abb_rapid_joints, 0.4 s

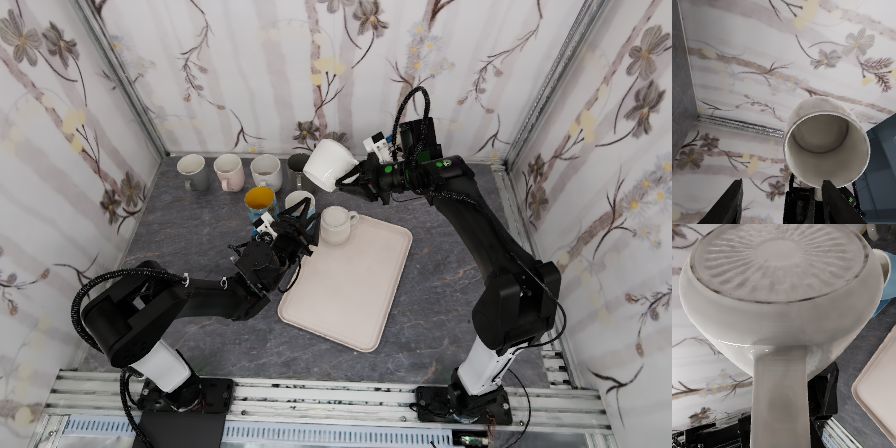R joints 19 99 96 -41 -51 45, 371 -30 317, 16 89 -43, 6 -45 -89, 15. L joints -42 93 32 68 -17 -107, 355 42 246, 89 -44 13, 3 34 94, 54. Camera -142 -36 921, 56 2 -83, 4 -100 0
T_ROB_R: MoveAbsJ [19.3,99.2,96.5,-40.7,-51.1,44.9], vmax, fine, tool0;
T_ROB_R: g_MoveTo 14.7;
T_ROB_L: MoveAbsJ [-41.9,92.7,32.3,68.5,-17.4,-106.6], vmax, fine, tool0;
T_ROB_L: g_MoveTo 53.6;

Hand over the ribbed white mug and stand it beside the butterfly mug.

T_ROB_R: MoveAbsJ [19.3,99.7,96.9,-41.1,-51.1,44.9], vmax, fine, tool0;
T_ROB_R: g_MoveTo 0.0;
T_ROB_L: MoveAbsJ [-42.1,92.4,32.3,68.6,-18.1,-106.6], vmax, fine, tool0;
T_ROB_L: g_MoveTo 54.4;
